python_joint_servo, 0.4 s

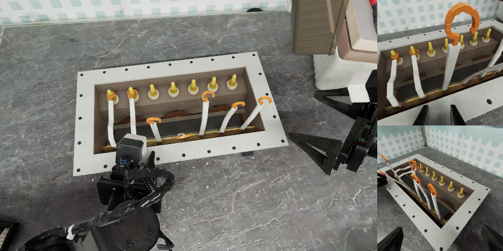R joints -4 50 30 -10 -48 -22, 268 -196 208, 62 70 -35, 74 -67 -1, 93. L joints -63 72 22 19 -44 -20, 248 91 125, 90 -19 -40, -23 -97 -6, 25. Camera 102 23 565, 42 -5 -91, -9 -100 1
right.servo_j([-0.065, 0.866, 0.527, -0.183, -0.833, -0.388])
right.gripper.move(0.093)
left.servo_j([-1.100, 1.261, 0.392, 0.324, -0.774, -0.343])
left.gripper.move(0.025)

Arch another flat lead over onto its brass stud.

left.servo_j([-1.055, 1.580, 0.390, 1.033, -0.836, -0.087])
left.gripper.move(0.026)
